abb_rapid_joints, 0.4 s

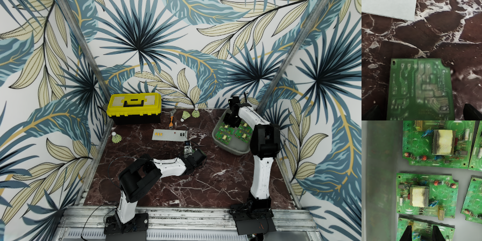R joints -1 127 107 -53 4 30, 500 -321 76, 28 -6 -96, -51 -86 -10, 23. L joints -58 112 64 -11 -27 -52, 298 -33 37, 61 -16 -78, -4 -99 17, 89. Camera -93 67 887, 63 -6 -78, -9 -100 1
T_ROB_R: MoveAbsJ [-1.2,126.6,106.5,-53.0,3.7,30.3], vmax, fine, tool0;
T_ROB_R: g_MoveTo 23.2;
T_ROB_L: MoveAbsJ [-58.5,112.3,64.2,-10.7,-27.2,-51.5], vmax, fine, tool0;
T_ROB_L: g_MoveTo 89.4;

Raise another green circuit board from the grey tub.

T_ROB_R: MoveAbsJ [-1.9,127.4,105.5,-55.5,5.8,31.5], vmax, fine, tool0;
T_ROB_R: g_MoveTo 23.8;
T_ROB_L: MoveAbsJ [-58.7,110.0,64.0,-16.7,-29.8,-52.0], vmax, fine, tool0;
T_ROB_L: g_MoveTo 90.6;
